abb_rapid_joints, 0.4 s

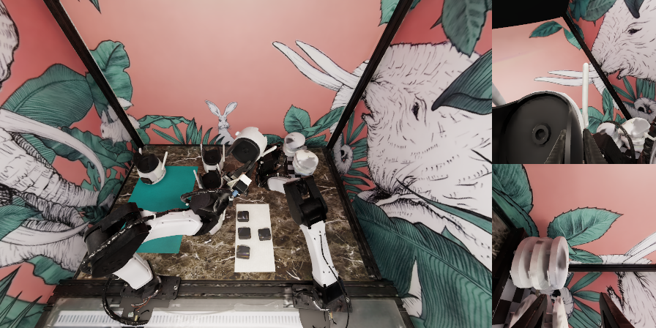R joints 26 138 91 44 53 -85, 599 -172 144, 88 -48 -4, 2 -4 100, 53. L joints -48 96 45 77 -6 38, 325 -31 326, 68 -60 43, -36 -78 -51, 16. Camera -56 -34 795, 64 3 -77, 6 -100 1
T_ROB_R: MoveAbsJ [25.6,137.6,90.9,43.7,52.7,-85.3], vmax, fine, tool0;
T_ROB_R: g_MoveTo 52.9;
T_ROB_L: MoveAbsJ [-48.0,96.5,45.0,77.2,-6.5,38.4], vmax, fine, tool0;
T_ROB_L: g_MoveTo 16.3;

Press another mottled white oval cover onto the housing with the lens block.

T_ROB_R: MoveAbsJ [26.2,140.5,92.2,46.6,57.5,-89.2], vmax, fine, tool0;
T_ROB_R: g_MoveTo 53.9;
T_ROB_L: MoveAbsJ [-44.7,94.8,40.1,77.6,2.2,60.0], vmax, fine, tool0;
T_ROB_L: g_MoveTo 0.2;
